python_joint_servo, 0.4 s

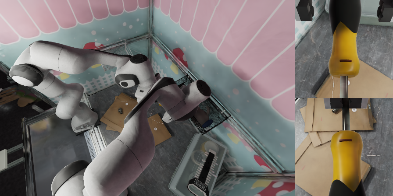R joints 11 -1 6 -107 19 100 -62, 496 -89 438, -17 28 -94, 87 50 -1, 65. L joints -35 -13 2 -123 -10 127 77, 448 -6 444, 17 -28 -95, -86 -51 0, 6. Camera 232 -302 1087, 25 44 -86, 87 -49 0
right.servo_j([0.185, -0.024, 0.106, -1.866, 0.335, 1.747, -1.086])
right.gripper.move(0.065)
left.servo_j([-0.610, -0.221, 0.030, -2.148, -0.174, 2.222, 1.337])
left.gripper.move(0.006)

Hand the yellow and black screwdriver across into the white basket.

right.servo_j([0.157, -0.065, 0.070, -1.797, 0.407, 1.666, -0.936])
right.gripper.move(0.067)
left.servo_j([-0.610, -0.221, 0.030, -2.148, -0.174, 2.215, 1.337])
left.gripper.move(0.000)
